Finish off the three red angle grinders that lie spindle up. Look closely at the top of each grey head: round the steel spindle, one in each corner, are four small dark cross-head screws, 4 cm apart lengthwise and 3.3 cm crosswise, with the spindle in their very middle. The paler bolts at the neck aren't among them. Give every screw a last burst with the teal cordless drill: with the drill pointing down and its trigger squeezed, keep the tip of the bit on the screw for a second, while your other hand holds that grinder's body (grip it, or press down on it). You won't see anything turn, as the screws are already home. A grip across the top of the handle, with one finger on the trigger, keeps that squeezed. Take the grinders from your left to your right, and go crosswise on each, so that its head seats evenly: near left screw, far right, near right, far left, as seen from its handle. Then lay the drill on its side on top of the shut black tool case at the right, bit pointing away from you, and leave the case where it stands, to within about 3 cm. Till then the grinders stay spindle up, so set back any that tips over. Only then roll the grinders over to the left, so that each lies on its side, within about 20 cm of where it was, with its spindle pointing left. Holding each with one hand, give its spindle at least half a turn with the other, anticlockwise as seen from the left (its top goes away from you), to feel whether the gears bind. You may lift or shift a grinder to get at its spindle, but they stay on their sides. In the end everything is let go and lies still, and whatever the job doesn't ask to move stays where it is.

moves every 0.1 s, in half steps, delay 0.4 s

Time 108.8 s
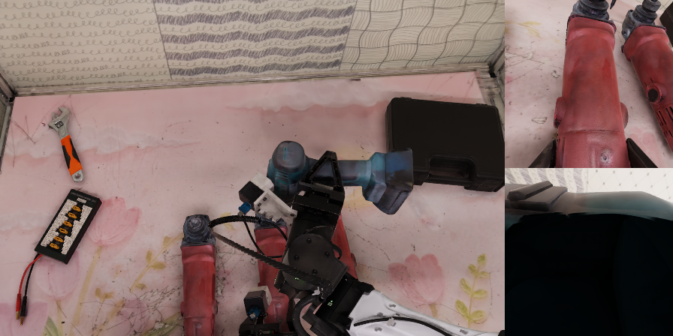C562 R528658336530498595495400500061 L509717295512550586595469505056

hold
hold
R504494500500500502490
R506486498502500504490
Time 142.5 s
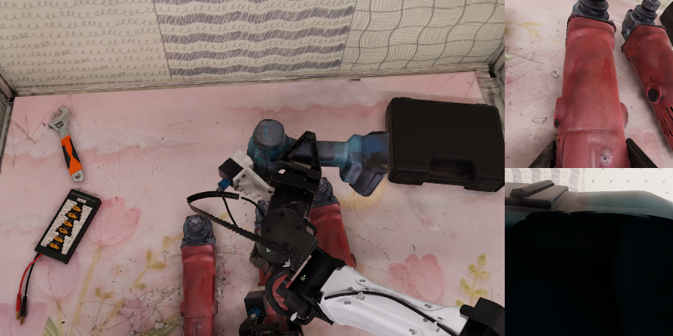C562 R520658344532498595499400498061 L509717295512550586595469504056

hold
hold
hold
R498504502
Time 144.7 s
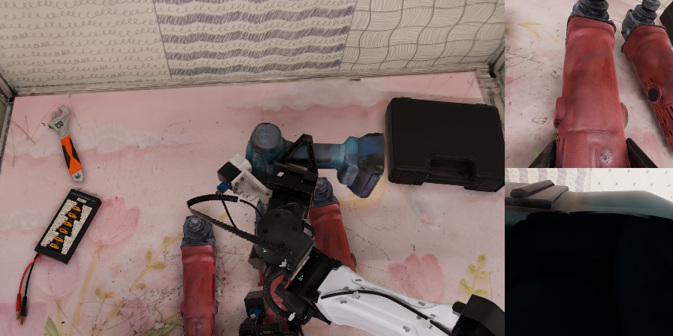C562 R519661344532499595497400500061 L509717295512550586595469504056

R498524506496502496490
R498522506
R498520506
R498516506498502496490
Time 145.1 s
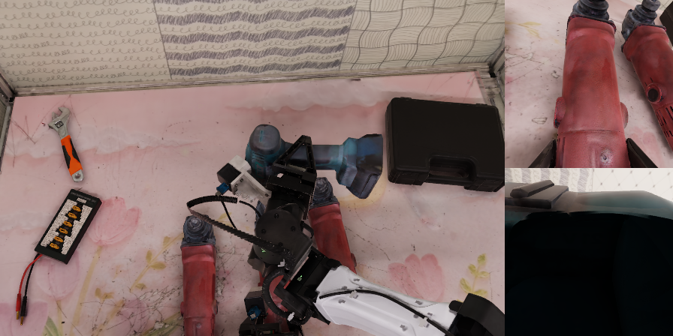C562 R519662345532499595496400500061 L509717295512550586595470504056

R498514506
R498508506500502498490
R498504506
R498504506
R498504506
R498504506
R498506506
R498504506
R498504506
R498504506
R498502504
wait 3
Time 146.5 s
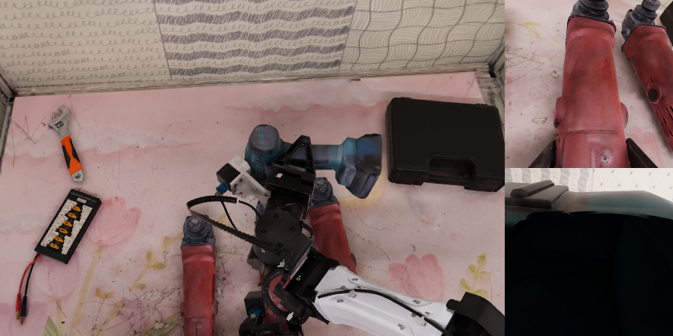C562 R519662345532498595495400500061 L509717295512550586595470504056

hold
R498486498502498504490
R492470496506498508490
R492456494507498510490
R494444492509496513490
R495444488509496513490
R497444486509496513490
R499442484509496513490
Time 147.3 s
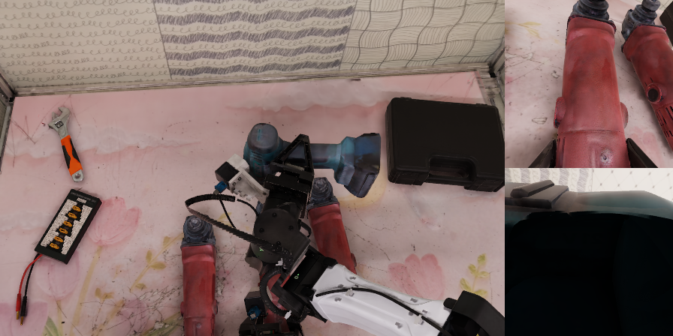C562 R518661345532498595496400499061 L509717295512550586595470504056

R503440484509496513490
R509442482509498513490
R513442481507498512490
R515444479507498510490
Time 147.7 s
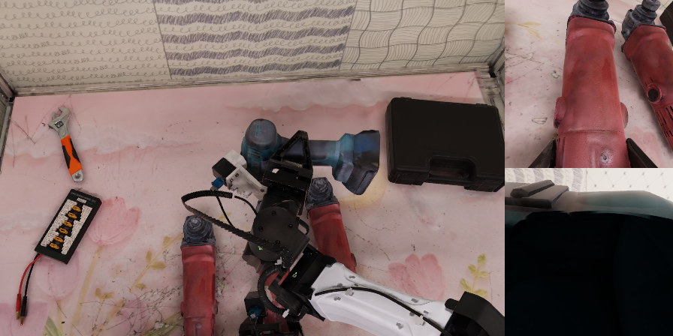C562 R517659345532497595498400498061 L509717295512550586595470504056

R515448477507496510490
R515456479506496508490
R513468481504496506490
R511480483
R509488486502498502490
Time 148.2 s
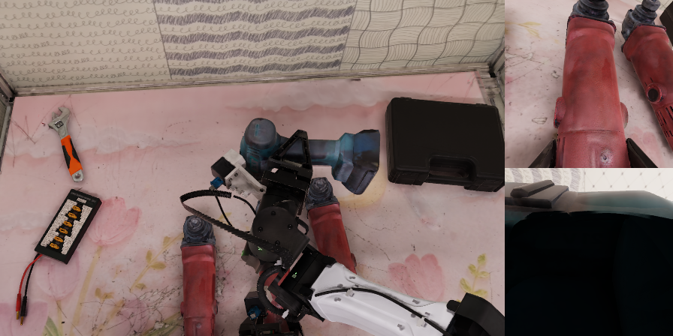C562 R517658345532497595499400497061 L509717295512550586595470504056

R511492489
R511494491500498502490
R511496491
R512500493500500500490
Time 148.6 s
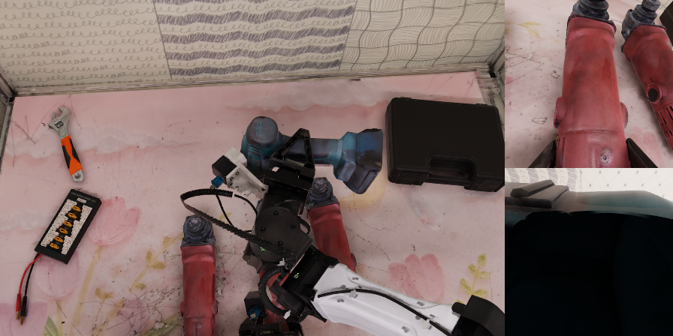C562 R518657345532497595499400497061 L509717295512550586595470504056

R516504495
R516506495498500498490
R514508495
R510504495
R510504495
R510504495
R510504495
